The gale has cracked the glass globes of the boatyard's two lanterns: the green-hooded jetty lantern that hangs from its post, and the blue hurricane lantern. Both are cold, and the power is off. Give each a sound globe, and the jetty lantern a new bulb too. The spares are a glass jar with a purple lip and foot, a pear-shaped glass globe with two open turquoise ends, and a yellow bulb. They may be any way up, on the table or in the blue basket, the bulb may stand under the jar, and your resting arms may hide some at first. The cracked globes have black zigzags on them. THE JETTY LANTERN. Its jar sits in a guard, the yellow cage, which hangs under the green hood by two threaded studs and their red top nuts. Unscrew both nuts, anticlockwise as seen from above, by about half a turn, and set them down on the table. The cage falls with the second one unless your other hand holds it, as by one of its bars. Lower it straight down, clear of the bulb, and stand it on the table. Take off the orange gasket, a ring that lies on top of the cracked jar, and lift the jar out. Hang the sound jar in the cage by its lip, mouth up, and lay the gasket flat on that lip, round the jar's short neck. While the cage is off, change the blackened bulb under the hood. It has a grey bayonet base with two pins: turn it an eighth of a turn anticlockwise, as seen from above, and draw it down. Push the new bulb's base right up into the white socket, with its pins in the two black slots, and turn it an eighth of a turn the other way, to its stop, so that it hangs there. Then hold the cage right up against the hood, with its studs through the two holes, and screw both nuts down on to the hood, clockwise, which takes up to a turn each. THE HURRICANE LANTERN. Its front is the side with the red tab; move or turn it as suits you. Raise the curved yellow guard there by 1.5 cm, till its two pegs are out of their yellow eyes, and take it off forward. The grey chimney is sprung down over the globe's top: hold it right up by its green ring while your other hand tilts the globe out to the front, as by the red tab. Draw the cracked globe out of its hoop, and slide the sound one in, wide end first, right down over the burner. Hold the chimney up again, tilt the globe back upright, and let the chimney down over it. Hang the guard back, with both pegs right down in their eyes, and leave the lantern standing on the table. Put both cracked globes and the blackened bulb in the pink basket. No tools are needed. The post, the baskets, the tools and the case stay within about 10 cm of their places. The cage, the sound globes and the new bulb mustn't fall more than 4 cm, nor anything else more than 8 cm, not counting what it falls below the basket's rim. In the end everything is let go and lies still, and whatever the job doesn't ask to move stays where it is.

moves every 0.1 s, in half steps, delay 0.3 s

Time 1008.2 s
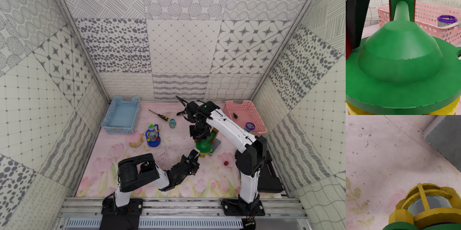C550 R542674358498600499598502480022 L544692345564512576576502436004

R500496502501656504500
R500496502499656502500
R502496500500612502500
R502496500500570502500
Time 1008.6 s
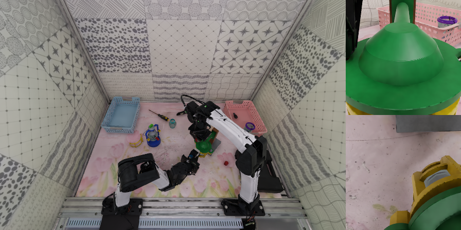C550 R542674357497600502558503419022 L544692345564511576576502436004

R502496500500538500500
R502496500500524500500
R504496499500518500500
R503496497500514500500
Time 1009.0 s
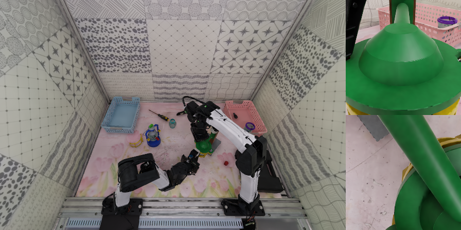C550 R542674357498600503521503402022 L544692345564511576576502436004

R503496497500510500500
R503496497500508500500
R503496497500508500500
R503496497500506500500
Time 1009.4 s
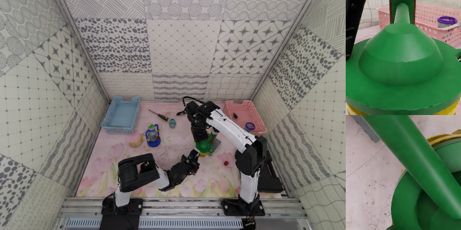C550 R542674357498600503517503401022 L544692345564511576576502436004

R501496498500506500500
R503496497
R501496498
R501496498500506500514
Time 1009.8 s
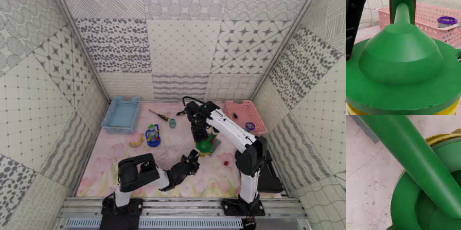C550 R542674357498600503516503401022 L544692345564511576576502436004

R503498497500506500512
R502496500500502500507
R500492502
R499492502
R499492502
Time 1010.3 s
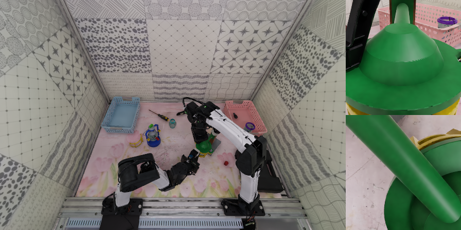C550 R542675356499600502512502401034 L544692345564511576576502436004

R499486504
R497482505503496503500
R497484505504450501500
R496490507505404503500
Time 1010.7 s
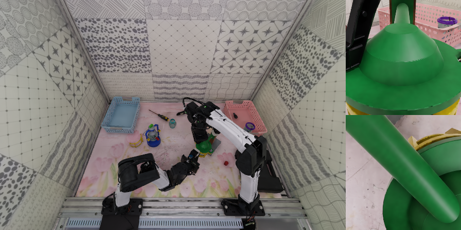C550 R542675356499600501511502401033 L544692345564511576576502436004

R494492510504362501500
R496492509506336500500
R498496509506366500500
R498502509506404500500
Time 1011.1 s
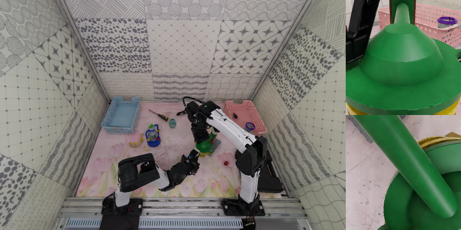C550 R542674356498600501533501406033 L544692345564511576576502436004

R499502511506434499500
R498502509506454499500
R499502511506464500495
R499502511506468500495
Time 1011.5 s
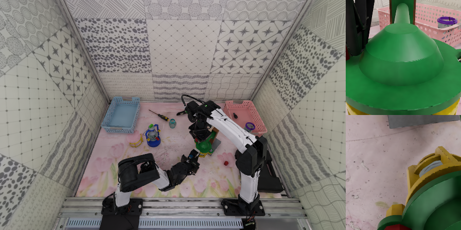C550 R542673356497600500569502427033 L544692345564511576576502436004

R499502511506470500492
R498502509506472500492
R500502508504474499492
R501500506504478499492
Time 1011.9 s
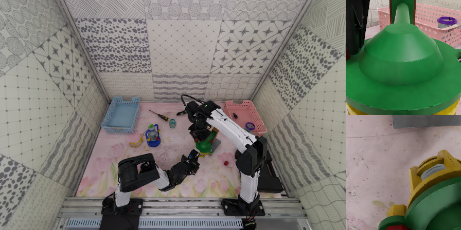C550 R542673356497600500572503431027 L544692345564511576576502436004

R501500506504480499495
R501500504502484500495
R501500504502488500506
R501500504502492500500
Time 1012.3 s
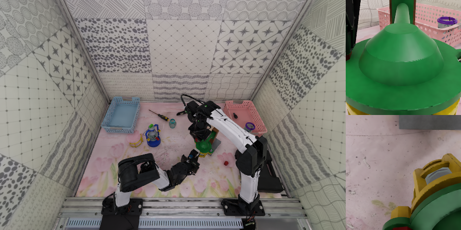C550 R542674357496600500576503435022 L544692345564511576576502436004

R499500504502526500500
R499500504502560500500
R499500504500588500500
R501500504500606502500
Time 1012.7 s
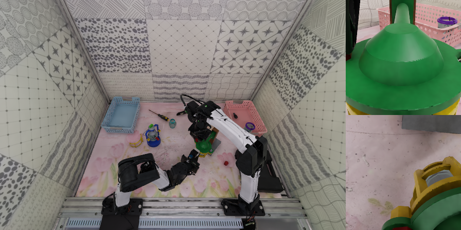C550 R542674357496600500579503439022 L544692345564511576576502436004

R500500502499588502500
R500500502499566502500
R500500500499546502500
R500500500499536502500
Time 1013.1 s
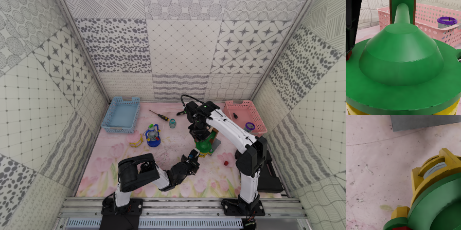C550 R541674357498600503557504418023 L544692345564511576576502436004

R500500500499530502500
R500500500499526502500
R500500500499522502500
R500500500499518502500
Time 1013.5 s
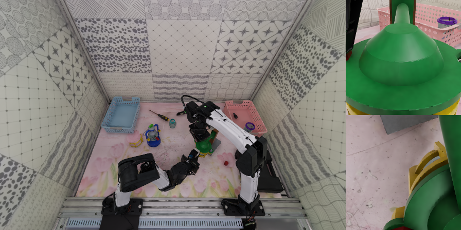C550 R541674357498600503548504412023 L544692345564511576576502436004

R500500500499514502500
R500500500499508502500
hold
hold
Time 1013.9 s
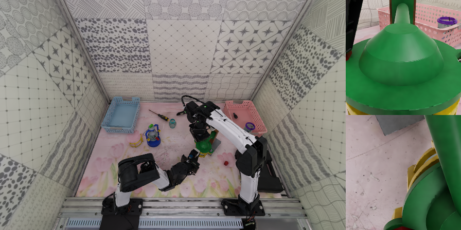C550 R541674357498600504541504409023 L544692345564511576576502436004

hold
hold
hold
hold
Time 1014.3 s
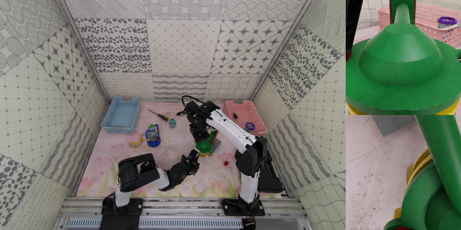C550 R541674357498600503538504407023 L544692345564511576576502436004

hold
hold
R501500498500496498514
R500500498500496498513
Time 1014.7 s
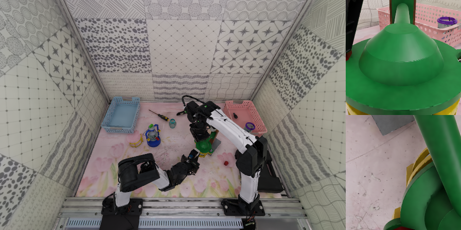C550 R541674357497600503537504407023 L544692345564511576576502436004

R500498498500496500509
R495498497
R495498497
R495498497
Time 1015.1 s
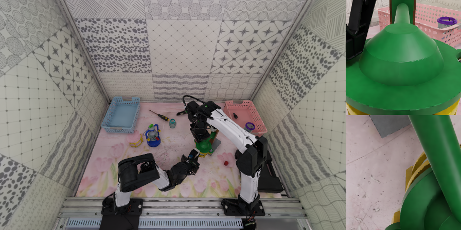C550 R542674357497600503537503407035 L544692345564511576576502436004

R498498499
hold
hold
hold
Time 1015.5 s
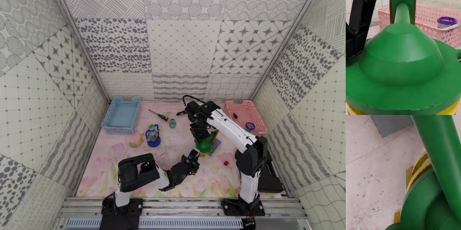C550 R542674357497600503538503408035 L544692345564511576576502436004

R496464501510500508500
R494428501521498517500
R512418482523486519500
R530420463523472517500
R530448463515474511500
R535478460507466504500
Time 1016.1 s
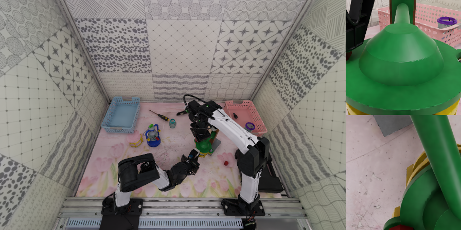C550 R543669356493599508539510409035 L544692345564511576576502436004

R539498457504458501500
R531506467500466500500
R534498471505462503500
R537498474505458503500
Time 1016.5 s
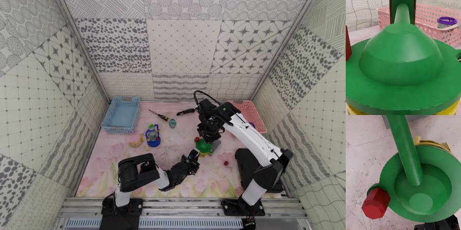C550 R550662348489599512553516417035 L544692345564511576576502436004

R550512469502450500500
R553512472501446498500
R552516478501444498500
R551518481501442496500
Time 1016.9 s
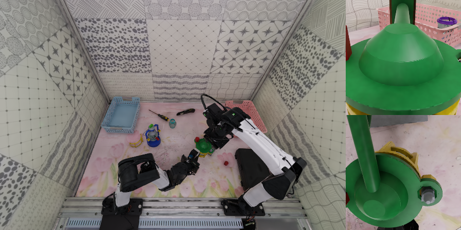C550 R558662342488599510568516428035 L544692345564511576576502436004

R550522487501442496500
R549522492503442495500
R548528494503442495500
R548530496502440493500
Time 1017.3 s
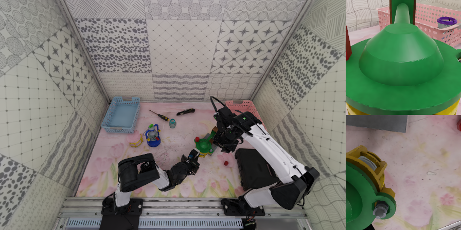C550 R568664339490599507584513448035 L544692345564511576576502436004

R546536501505440495500
R543540508505440495500
R540548512507440494500
R538552519509438494500
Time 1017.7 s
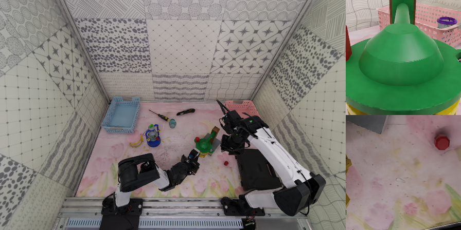C550 R577669336492600503595508471035 L544692345564511576576502436004

R534564527509438496500
R531572531509440496500
R524580537509444496500
R514578540510448498500
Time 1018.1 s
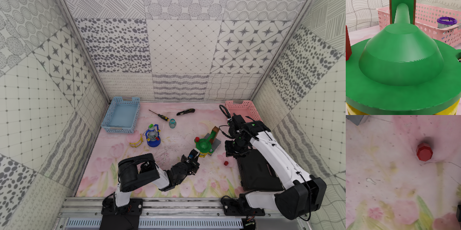C550 R584678335495600499600505498035 L544692345564511576576502436004

R509570543510456498500
R504548538508470500500
R504542532506476500500
R504538526504480501500
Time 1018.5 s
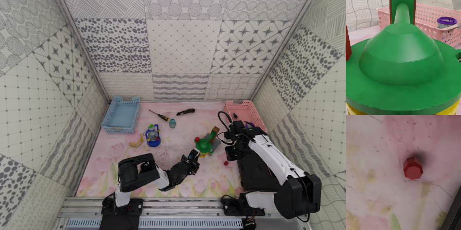C550 R587689337498600498597503523035 L544692345564511576576502435004

R504542517500482500500
R503540514500484500500
R502534514500488502500
R502530514500490502500
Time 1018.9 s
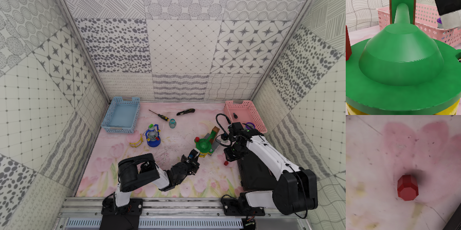C550 R588694339498600499594502534035 L544692345564511576576502435004

R502530514500492502500
R501530510498492500500
R500530508498492500500
R500524508499494502500
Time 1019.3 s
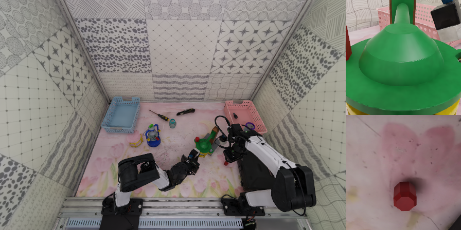C550 R589698340499600498592502540035 L544692345564511576576502435004

R500518508
R500514508
R498514507
R498514507
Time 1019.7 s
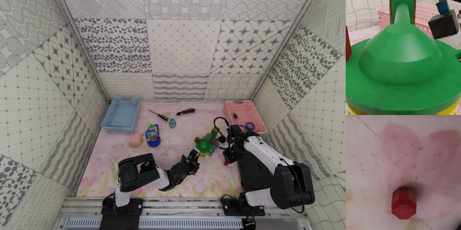C550 R589700340499600498590502543035 L544692345564511576576502435004

R497514505
R499510504
R499506502
hold
